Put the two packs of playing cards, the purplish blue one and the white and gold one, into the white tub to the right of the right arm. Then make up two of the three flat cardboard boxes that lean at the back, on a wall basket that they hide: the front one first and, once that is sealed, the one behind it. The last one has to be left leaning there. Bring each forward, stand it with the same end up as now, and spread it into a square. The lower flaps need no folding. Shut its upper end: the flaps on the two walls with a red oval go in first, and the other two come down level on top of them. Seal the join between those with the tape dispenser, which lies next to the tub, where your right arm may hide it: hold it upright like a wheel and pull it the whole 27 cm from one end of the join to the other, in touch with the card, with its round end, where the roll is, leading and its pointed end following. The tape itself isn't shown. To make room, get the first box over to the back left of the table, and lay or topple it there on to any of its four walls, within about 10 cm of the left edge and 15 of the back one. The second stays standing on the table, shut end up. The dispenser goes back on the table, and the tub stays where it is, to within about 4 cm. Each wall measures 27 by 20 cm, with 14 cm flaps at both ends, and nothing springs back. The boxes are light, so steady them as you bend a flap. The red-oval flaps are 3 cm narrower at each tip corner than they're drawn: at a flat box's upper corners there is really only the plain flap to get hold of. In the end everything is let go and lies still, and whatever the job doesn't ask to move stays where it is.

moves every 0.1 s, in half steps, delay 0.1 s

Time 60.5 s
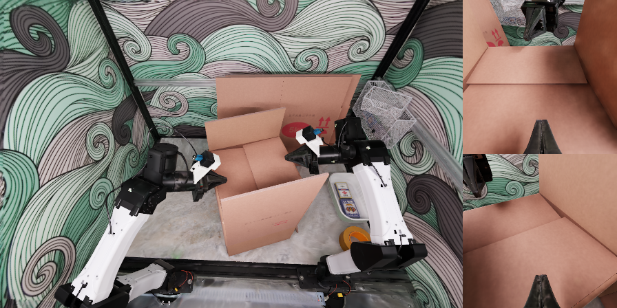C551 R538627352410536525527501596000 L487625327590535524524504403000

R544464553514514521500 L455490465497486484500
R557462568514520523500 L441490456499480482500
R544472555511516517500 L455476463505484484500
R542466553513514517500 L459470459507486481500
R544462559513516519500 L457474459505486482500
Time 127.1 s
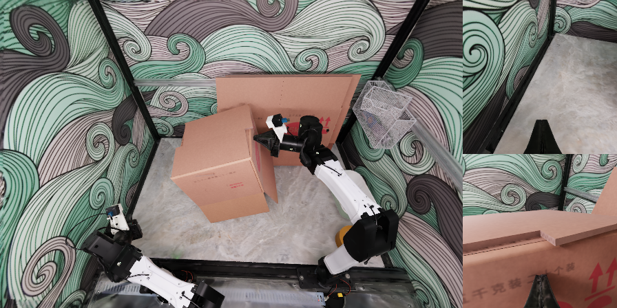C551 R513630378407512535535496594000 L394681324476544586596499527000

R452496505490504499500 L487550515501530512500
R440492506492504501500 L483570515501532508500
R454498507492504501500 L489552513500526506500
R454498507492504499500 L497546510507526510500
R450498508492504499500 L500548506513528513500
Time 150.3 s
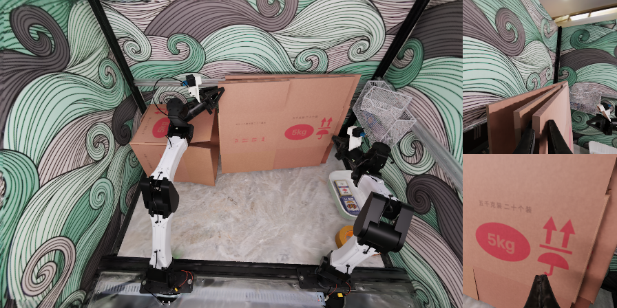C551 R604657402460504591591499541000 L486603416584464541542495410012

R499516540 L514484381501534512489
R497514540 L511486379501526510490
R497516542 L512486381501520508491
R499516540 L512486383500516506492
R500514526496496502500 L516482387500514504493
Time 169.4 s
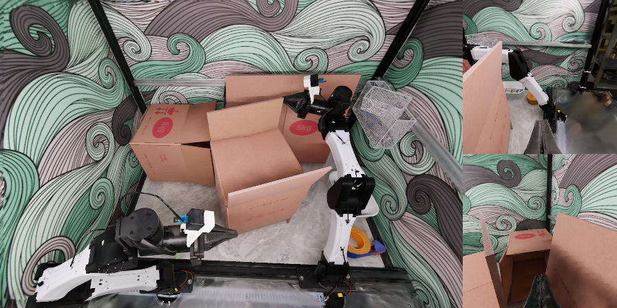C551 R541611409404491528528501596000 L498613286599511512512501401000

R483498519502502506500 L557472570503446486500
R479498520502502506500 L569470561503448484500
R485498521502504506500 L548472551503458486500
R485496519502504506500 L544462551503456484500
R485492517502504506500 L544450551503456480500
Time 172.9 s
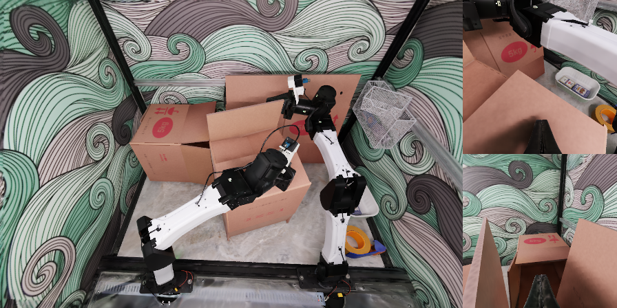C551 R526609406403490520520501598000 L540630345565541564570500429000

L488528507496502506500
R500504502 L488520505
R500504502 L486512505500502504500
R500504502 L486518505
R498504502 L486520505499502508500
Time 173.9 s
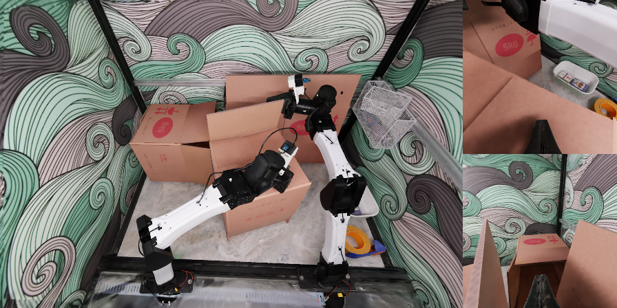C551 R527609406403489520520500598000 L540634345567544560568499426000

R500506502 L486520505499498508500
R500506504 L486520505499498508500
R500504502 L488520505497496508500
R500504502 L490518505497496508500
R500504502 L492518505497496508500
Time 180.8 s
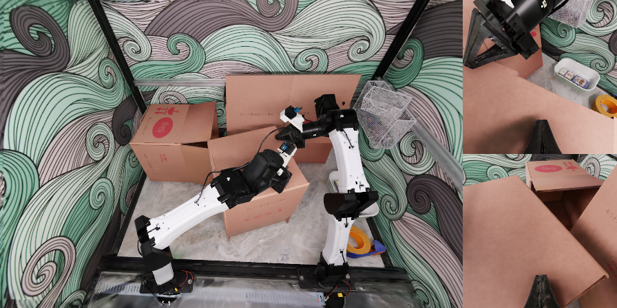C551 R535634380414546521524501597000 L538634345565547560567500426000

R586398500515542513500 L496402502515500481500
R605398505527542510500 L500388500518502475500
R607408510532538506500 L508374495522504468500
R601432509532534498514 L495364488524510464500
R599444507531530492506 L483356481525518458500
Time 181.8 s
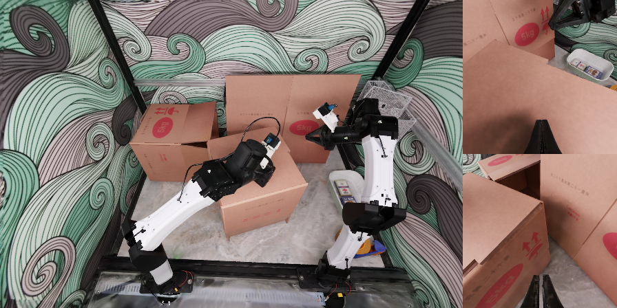C551 R563632379428553545559513580006 L524630348559552562570506429000

R557460490535512481500 L473372466525528454500
R575472483534516473500 L447364464527532452500
R563462489534514477500 L468346466530528448500
R540448497537508483500 L504344466532526450500
R521438507539504489500 L534358468533524454500
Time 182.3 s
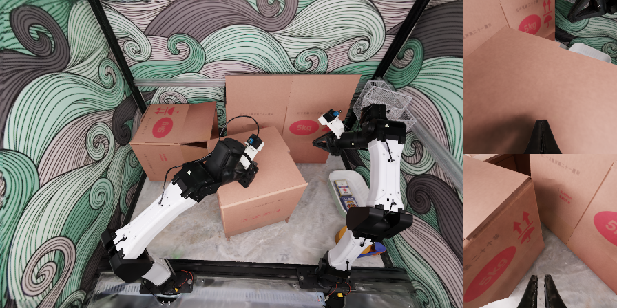C551 R571637376436560548565509576008 L512631347562554558567502426000

R519440507537502491500 L538374473529524458500
R536454497535506483506 L506374472531526458500
R555468488532510476506 L476374470531530456500
R569484479528512470500 L447370466531532456500
R557470488532510474500 L469356464535530453500
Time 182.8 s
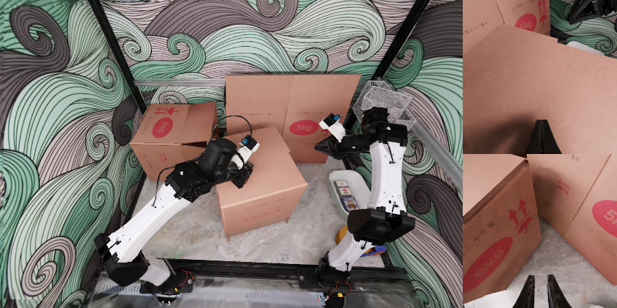C551 R574641373440565547567507574013 L507632346565554554564500423000

R538456499535506479500 L503356460537530457500
R525446510535502485500 L527374462535528461500
R538462499533504480506 L502388474533528464500
R553478484528508474506 L471390482533526464500
R564492471524510468500 L445386486537526463500
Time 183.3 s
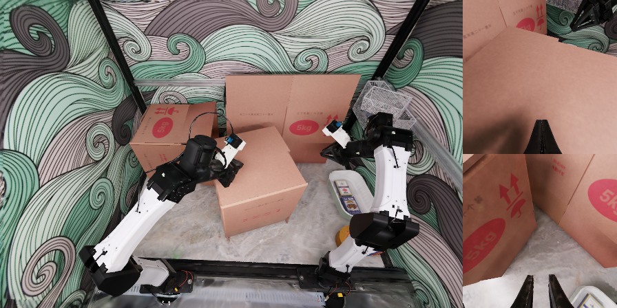C551 R579646369447571547569503572018 L500630346570551550560496420000

R557476484528508472500 L468376474539528463500
R555478484526506470506 L478380477542530465500
R555488480524506470506 L477392492542528469500
R562500470520506467500 L462404507542522471500
R553484482524506470500 L478402500544522473500
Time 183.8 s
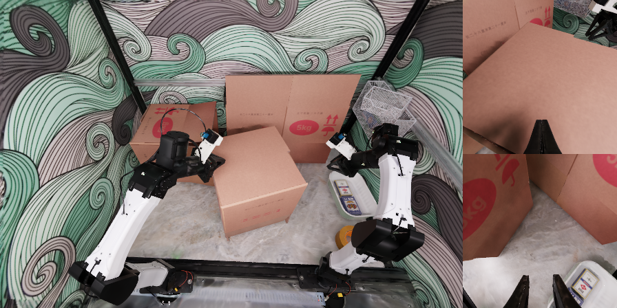C551 R587654360458580543571499570025 L485630351572548550561491421000

R553484482524504470506 L484398495546524475500
R553490478520504471506 L480394501550524474500
R558502468516504467500 L465398513550520476500
R549490482520502471500 L480400505551520478500
R547492481518502471506 L487402509553522482500
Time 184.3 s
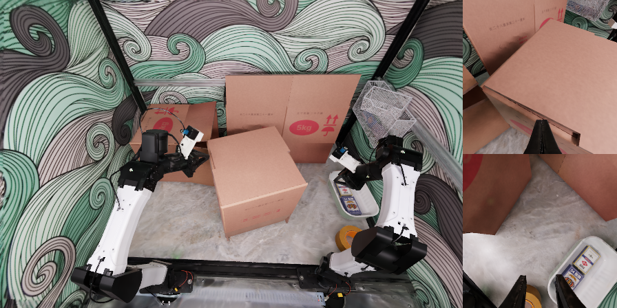C551 R593662350469588537572496570030 L471632357572546552563487424000

R548496474516502471506 L483408515553522484500
R554506464514502469500 L468414530553520484500
R547494479516502473500 L482414523551520486500
R543496479516500473506 L484416523551522488500
R542500475514498473506 L480414524553522490500
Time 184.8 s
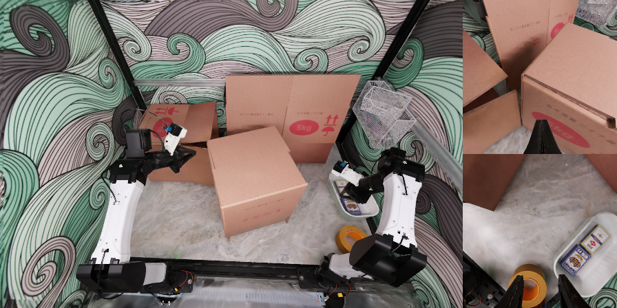C551 R598669339478593528571495571037 L460633363573542554565485425000

R545512461510500471500 L464416533554520492500
R542498477514500473500 L480412526554518494500
R540500475512498473506 L507402510556522496500
R540506469508498473506 L528392494556524498500
R539518455504498474500 L533388490556524500500
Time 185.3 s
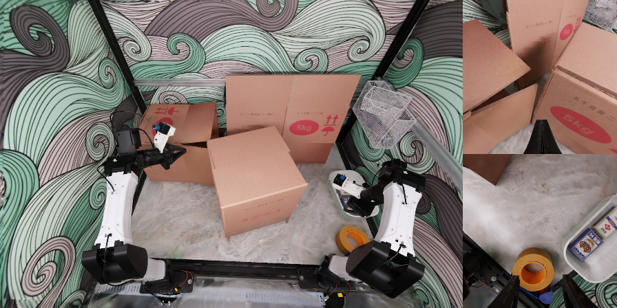C551 R601676328485597519568497573046 L450637369573540555566482427000

R534504475510498477500 L533390492556522500500
R534506475510498477506 L531396492554520500500
R534512472506496475506 L530400494552518498500
R535524455502496476500 L528404494550516498500
R532510478508498477500 L522414496546514501500
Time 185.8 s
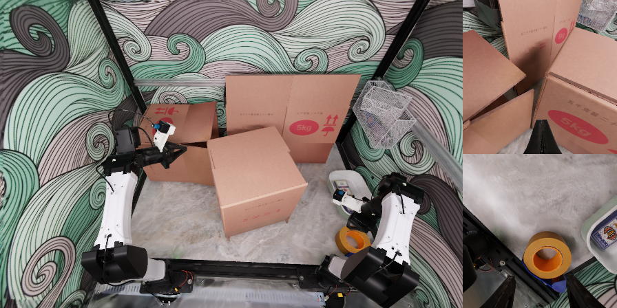C551 R602684316489599506566503575053 L452633368576536555562486423000

R535514479510498477505 L514432499538510501500
R536524477508496477505 L505456508528504502500
R538536469508498477500 L499480512516502501500
R539524487512498477500 L497492514510500501500
R544520503518498477500 L497498512506498502500
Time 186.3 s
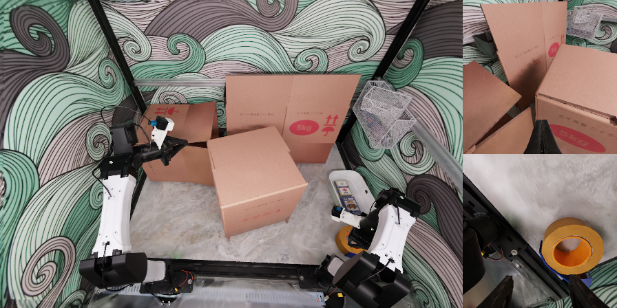C551 R602692303491599494564510576057 L454623367579527555557499418000

R547518513521498478500 L497502510
R547520513521500478500 L497506508
R547516517523500478500 L496510506
R546510521523500478500 L496512506
R546506523523500478500 L496512504
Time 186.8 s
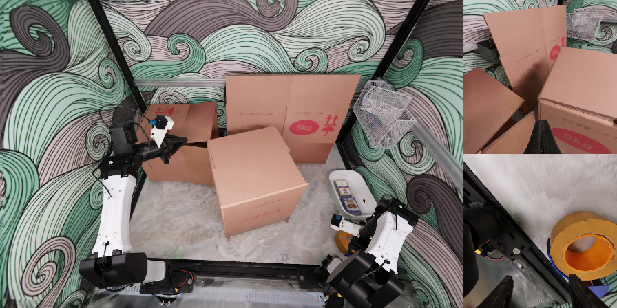C551 R603698298492599491563512577057 L454622367579525556557502418000

R544504525523500478500 L496512504
R544504525523502478500 L498512504
R544504523523502478500 L498508504
R544502523523504478500 L498506502
R542498525523504478500
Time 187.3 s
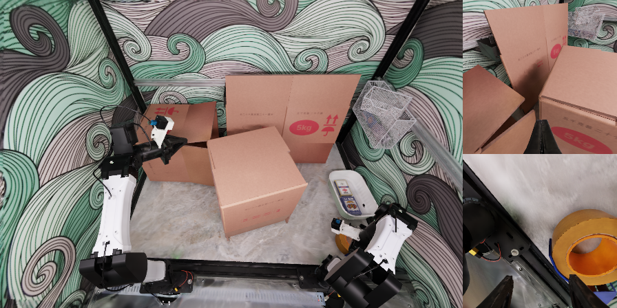C551 R604702297492599491562512578057 L454623368578525557558502419000

R542492529522502476500
R540490531523502478500
R540488529521504478500
R538488529521504478500
R538490529521504478500
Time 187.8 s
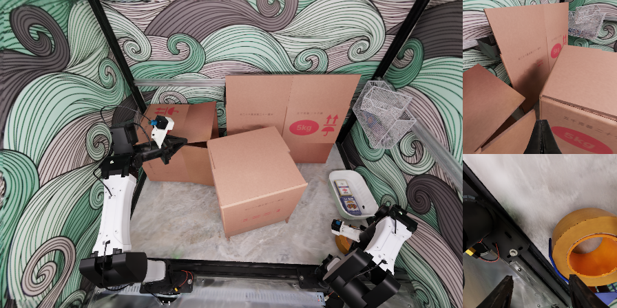C551 R605702296493599492562510578057 L454623368578526556558501419000

R534490528519504483500
R528492524515502487500
R519494519509502491500
R513494515508500495500
R507494512506500498500
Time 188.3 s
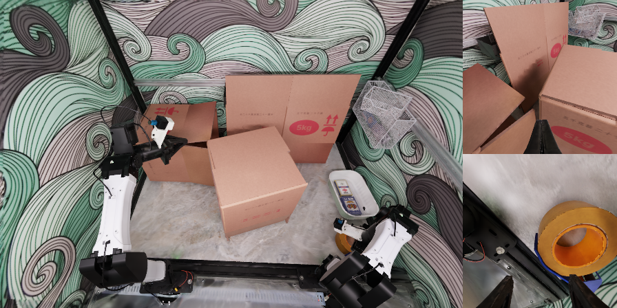C551 R609702299501600498563501578057 L454623368578526556558501419000

R503494508
R500498504
hold
hold
hold
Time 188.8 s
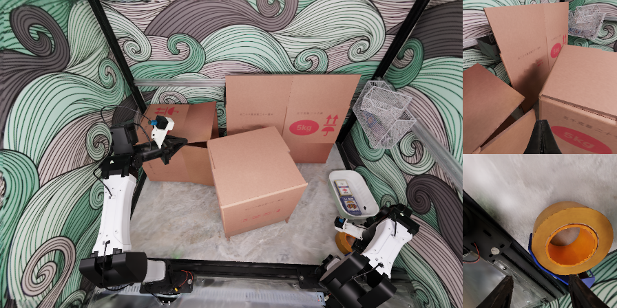C551 R610701300502600501563498578057 L454623368578526556558501419000

R496530500
R494556502
R492576503
R494560502
R502550506
R504546506
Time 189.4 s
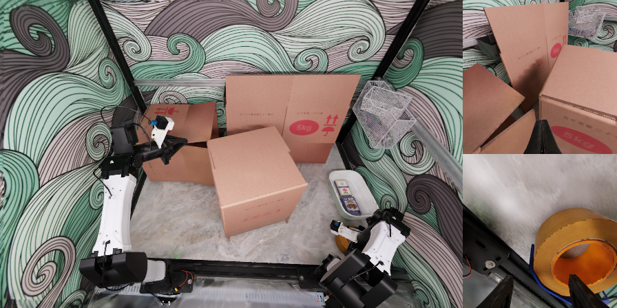C551 R609709300501600501562499578057 L454623368578526556558501419000

R498548502
R496544500
R496538500
R496534500
R494532498
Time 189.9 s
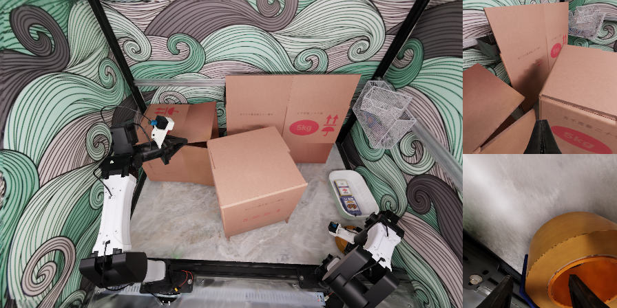C551 R610716301502600501563497578057 L454623368578526556558501419000

R494530498
R492530497
R492528495
R492522495
R492516495
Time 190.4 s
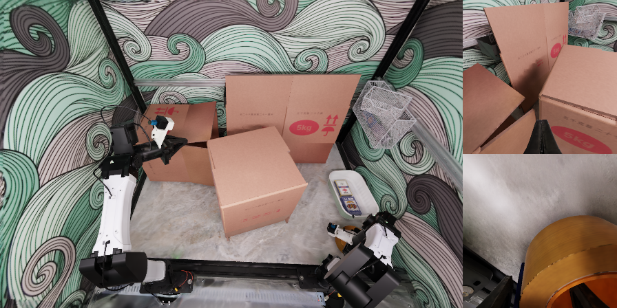C551 R610719302503600502563497578057 L454623368578526556558501419000

R490514495
R489514493496504504500
R487514491496504504500
R489512493496502504500
R494506494
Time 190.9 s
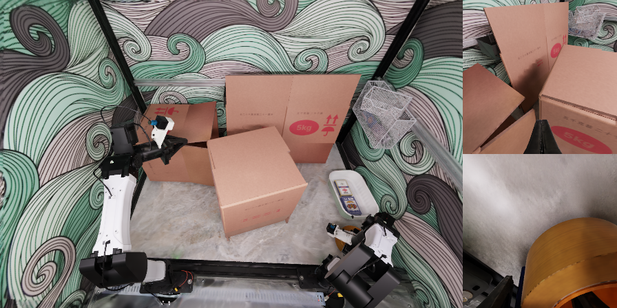C551 R609721301502600501563498577057 L454623368578526556558501419000

hold
hold
hold
R500500500500500500460
R500500500500500500460
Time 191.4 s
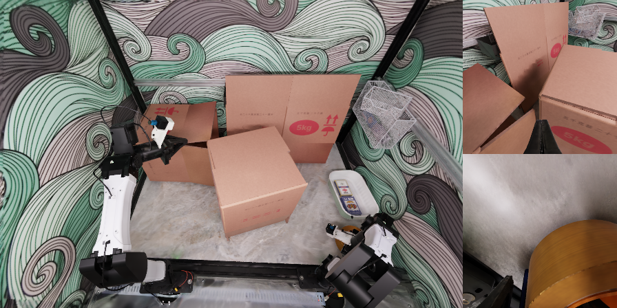C551 R609721301502600501564498577048 L454623368578526556558501419000

R500500500500500500461
R500498502502500500466
R500498502502500500466
R500498502502500500466
R490454507
R479410512
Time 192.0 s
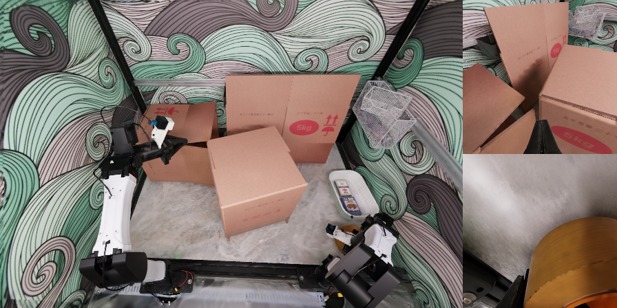C551 R609721300501600500564499577034 L454623368578526556558501419000

R476370524506504498490
R480348535510510493490
R485366549516522493490
R490388557520532493490
R497414568528542492490
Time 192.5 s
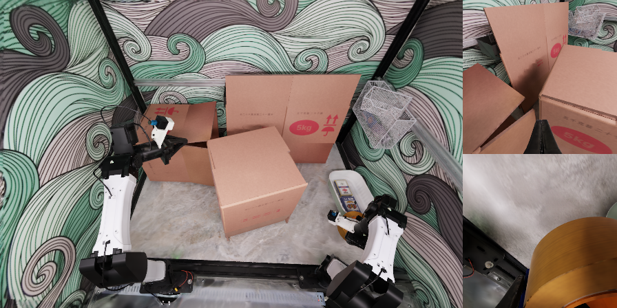C551 R606699308505600506564492576034 L454623368578526556558501419000

R508426580533546492490
R511430591539548491490
R513426599544546493490
R510418608550546494490
R510412614554546494490
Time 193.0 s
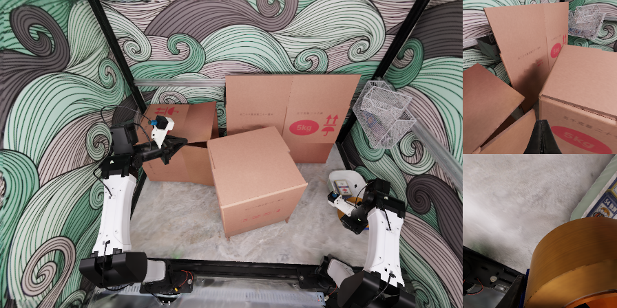C551 R603689320509598518579482558034 L454623368578526556558501419000

R504408614556544498490
R500404614558542502490
R496398613561542506490
R490392613563540508490
R498410588552530504490
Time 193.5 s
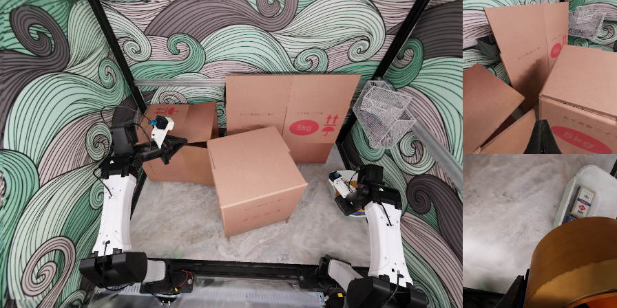C551 R599678336512592537591475534034 L454623368578526556558501419000

R509428566540522501490
R517444545530514496490
R519448539526510492490
R519446539525506490490
R519446537525504490490
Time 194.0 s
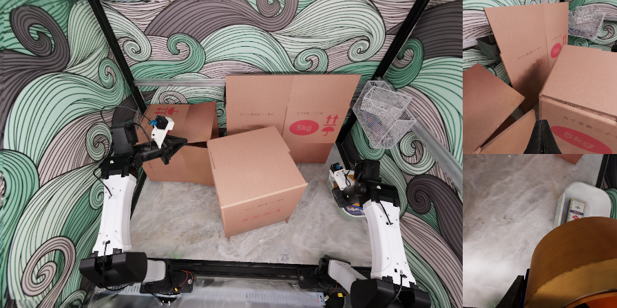C551 R597675341511589544595477522034 L454623368578526556558501419000

R519452535523502490490
R514468527518502493490
R509482515512502493490
R507490508506500496490
R506494502
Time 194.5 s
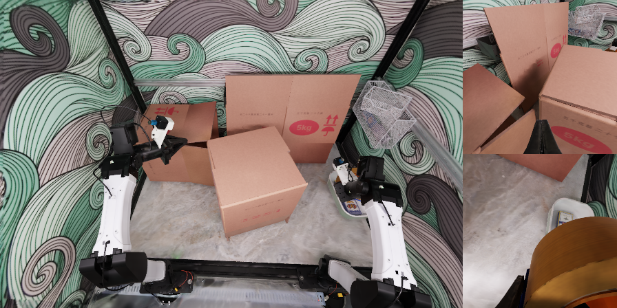C551 R598669345514584553594472519034 L454623368578526556558501419000

R504496498
hold
hold
R495482512511508507490
R490464527519518519490
R485450541528526526490
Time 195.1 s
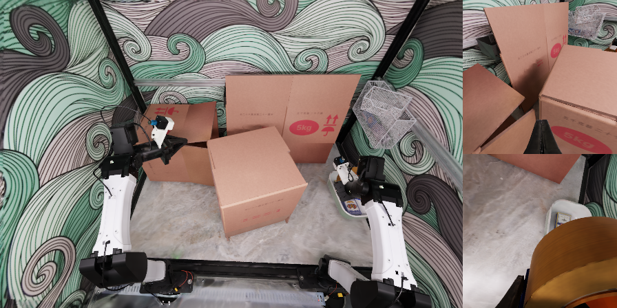C551 R599668346515583554595472517034 L454623368578526556558501419000

R481442549532530534490
R478444552533528540490
R474448552531528544490
R472448552531526546490
R470446554531524548490
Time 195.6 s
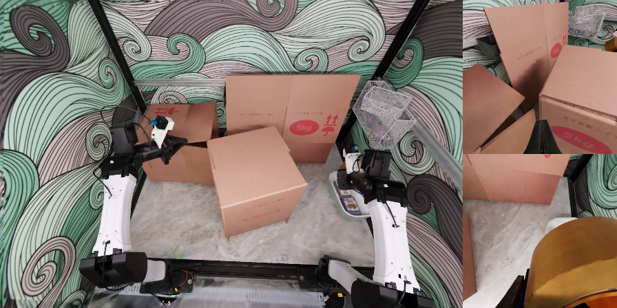C551 R597656353514573567599487494034 L454623368578526556558501419000

R468444552532522550490
R468440552532520550490
R466436551532518552490 L510502499486500495500
R466434551530516552490 L520504501471500490500
R465432549530514554490 L528510500457500487500
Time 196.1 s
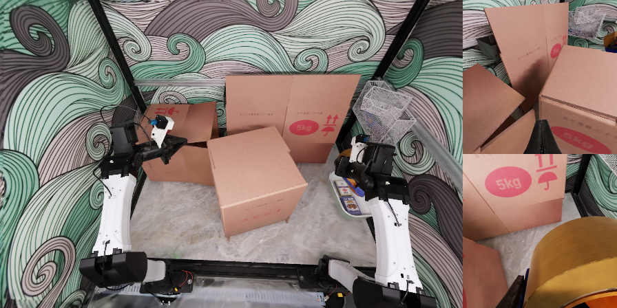C551 R593646360507562578596515479034 L454623368579526556558499419000

R463430547530514554490 L532522498447498484500
R461430543528512554490 L530528496441496484500
R461428541528510556490 L528530496439494484500
R461424539528506556490 L526528496439494484500
R461424537528506556490 L526530496437494486500
